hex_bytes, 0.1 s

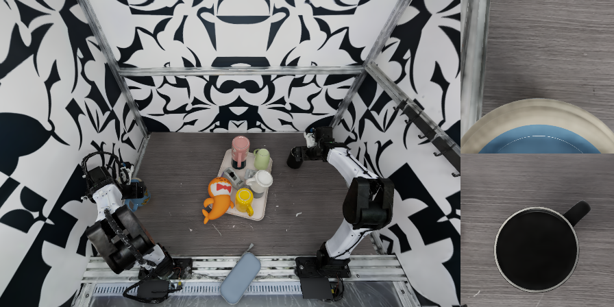R 369 742 593, -5 82 57, 100 -1 10, 93. L -417 771 415, 0 84 54, 100 -3 4, 85. Camera 885, 1 78 63, 100 -1 0

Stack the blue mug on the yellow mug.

8008008008008008000007DF92876C7EE80A81387D
